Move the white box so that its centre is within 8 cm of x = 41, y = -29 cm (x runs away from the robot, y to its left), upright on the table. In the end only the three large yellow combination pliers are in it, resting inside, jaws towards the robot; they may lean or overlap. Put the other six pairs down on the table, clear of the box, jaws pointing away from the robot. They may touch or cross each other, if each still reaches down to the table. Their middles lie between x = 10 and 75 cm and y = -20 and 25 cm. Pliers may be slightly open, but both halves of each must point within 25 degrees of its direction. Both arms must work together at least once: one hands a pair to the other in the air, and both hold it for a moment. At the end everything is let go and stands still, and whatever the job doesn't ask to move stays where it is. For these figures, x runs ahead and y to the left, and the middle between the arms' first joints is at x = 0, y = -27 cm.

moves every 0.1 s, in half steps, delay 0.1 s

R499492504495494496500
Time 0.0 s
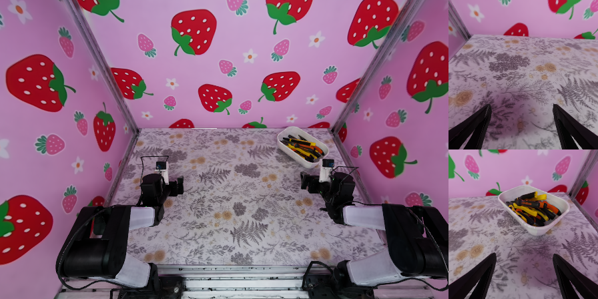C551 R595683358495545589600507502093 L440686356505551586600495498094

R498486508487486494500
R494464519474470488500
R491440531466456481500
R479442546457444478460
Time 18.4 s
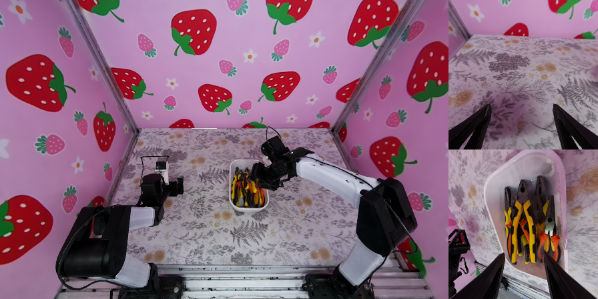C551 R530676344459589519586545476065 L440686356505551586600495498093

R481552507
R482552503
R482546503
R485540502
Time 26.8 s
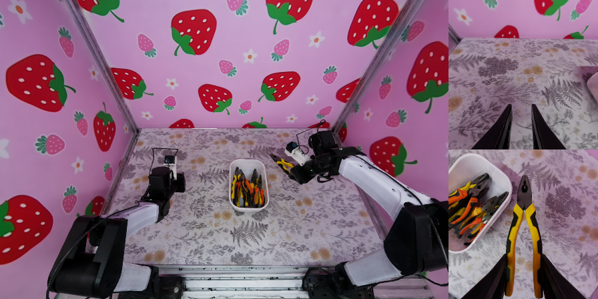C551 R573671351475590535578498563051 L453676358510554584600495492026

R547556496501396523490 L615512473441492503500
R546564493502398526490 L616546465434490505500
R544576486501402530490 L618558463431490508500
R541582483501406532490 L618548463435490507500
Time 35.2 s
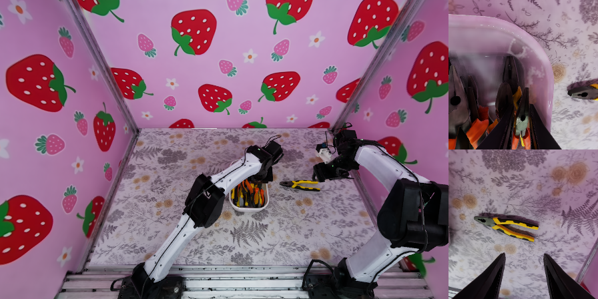C551 R600679350491598519598505518063 L538694356512597520599489494023

R516470524515502492500 L506532500
R516470524515502492500 L506532500
R514470523515502492500 L506532500
R514470523515502492500 L506532500
R512472523514502494500 L506532500
R512476523514502496500 L506532500
R510478522514502496500 L506532500
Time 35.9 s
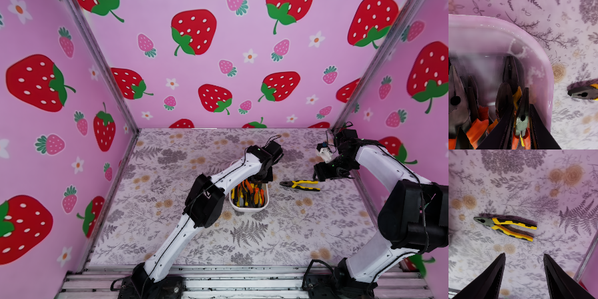C551 R601678350492598520598504518063 L538694356512597520599489494023

R510478522514502496500 L506532500
R511478520512502495500 L506532500
R511478520512502495500 L506532500
R511478518512502495500 L506532500
R511478518512502495500 L506532500500500500494
R511478518512502495500 L506532500500498500494
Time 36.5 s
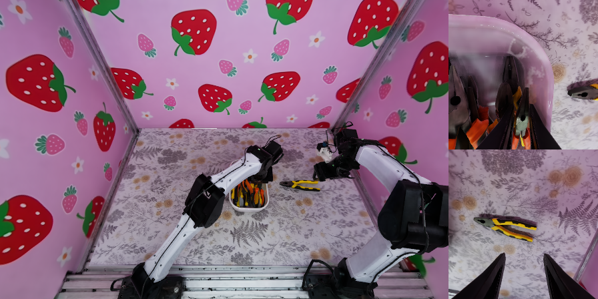C551 R601678351493598520598504518063 L538695356512597520599489494021

R511478518512502495500 L506530500
R511478518512502495500 L505528497
R509480518509502497500 L505528497
R506488514507502498500 L505528497
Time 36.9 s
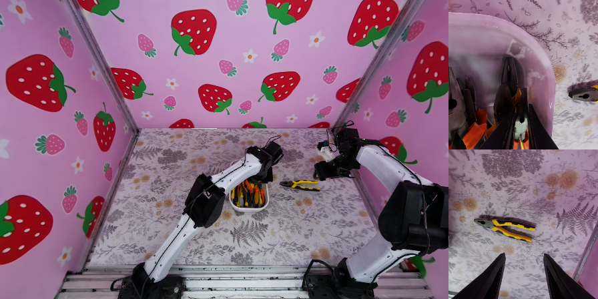C551 R601676352494597523598502518063 L538695356512597520599489494019

R504496508 L505530497500500500481
L505530497500500500481
L505530497500500500482
L505530497
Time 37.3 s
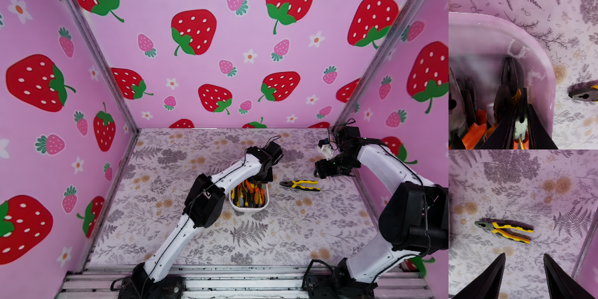C551 R602675353494597525598501518063 L538695356513597521599488494019

L505504497500498500490
L503478499504498501490
L501448498506496500490
L501418498508496500490
L489394496512494502490
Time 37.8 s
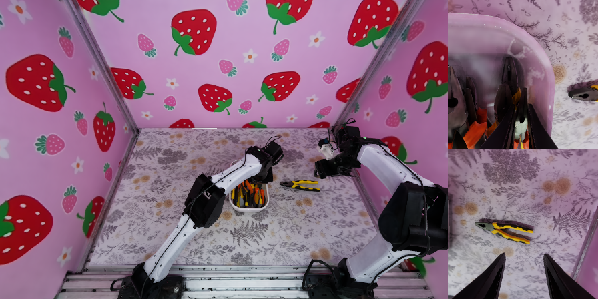C551 R602675353494597525598501517063 L538694356512597521599489494019

L479378493513494504490
L448380484515490513490
L424360481517488518490
L415360482519486519490
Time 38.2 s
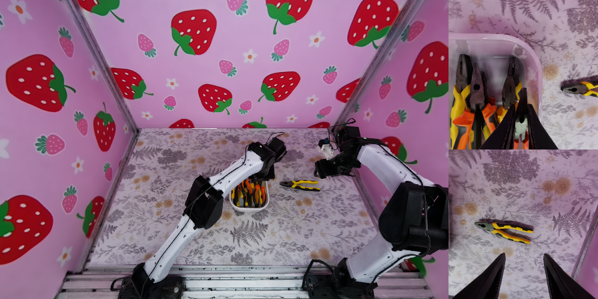C551 R602675353494597525598501517063 L536686355508597524600493496019

L417372485517488518490
L440408490515490513490
L456442493510494509490
L468460494506496508490
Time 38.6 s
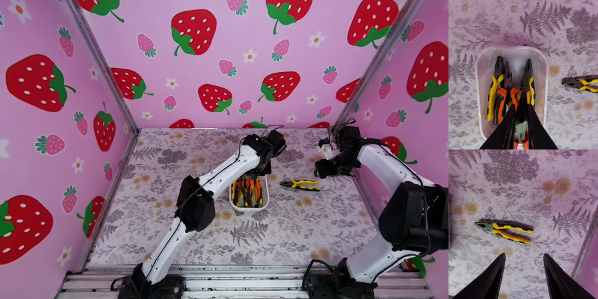C551 R602675353494597525598501517063 L529673354501595531600499499019

L475460494505496504490
L480452498508496500490
L481452500508496500490
L481450500508496500490
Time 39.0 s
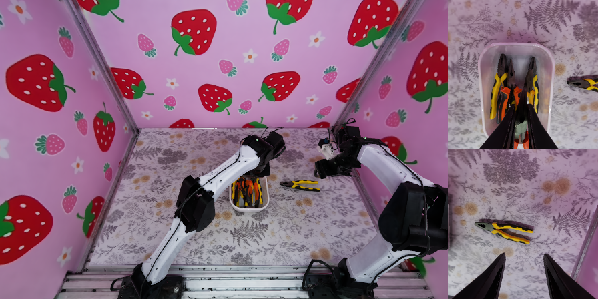C551 R602675353494597525598501517063 L527674353499596529600502500019

L483448501508496500490
L483448501508498500490
L485448502509498499490
L485450502509498499490
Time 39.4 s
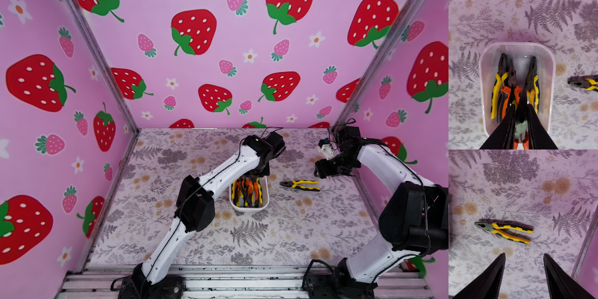C551 R602675353494597525598501517063 L527674353498596529600502500019

L485450502509498499490
L485452502509498499490
L485452502509498499490
L485452502509498499490
L485450502509498499490
L485450502509498499490
L487452502509498499490
L487456502508498500490
L487460502506498500490
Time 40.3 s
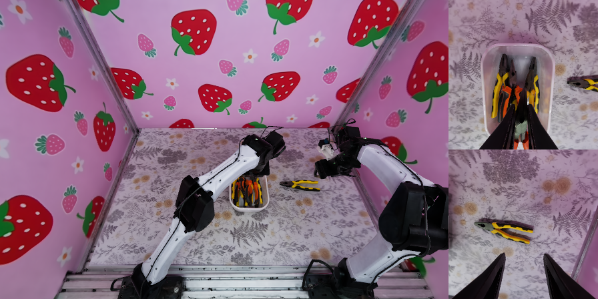C551 R602675353494597525599501517063 L527673353498595530600502500019

L487460500506498500490
L489458501507498498490
L489458501507498498490
L489458501507498498490
L489460501507498498490
L471460497508498496490
L454462494506496495490
